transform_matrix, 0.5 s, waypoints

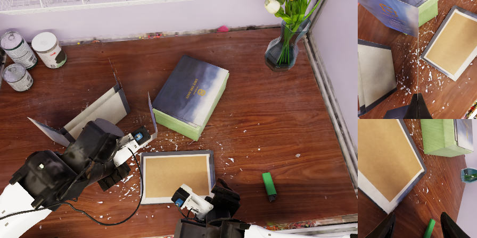R 174 -84 89, 77 -1 -64, 57 -44 69, 62. L 232 150 207, 46 -18 -87, -78 -56 -29, 1. Camera 9 -6 874, 43 2 -90, 1 -100 -2
right matrix: 0.286 0.568 0.772 0.174 0.897 -0.441 -0.007 -0.084 0.337 0.694 -0.636 0.089; gripper: 0.062
left matrix: 0.437 -0.775 0.455 0.232 -0.810 -0.560 -0.175 0.150 0.391 -0.292 -0.873 0.207; gripper: 0.001

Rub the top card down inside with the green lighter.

right matrix: 0.637 0.567 0.522 0.183 0.708 -0.698 -0.106 -0.144 0.305 0.437 -0.846 0.089; gripper: 0.063
left matrix: 0.158 -0.635 0.756 0.204 -0.901 -0.407 -0.153 0.108 0.404 -0.657 -0.636 0.193; gripper: 0.000
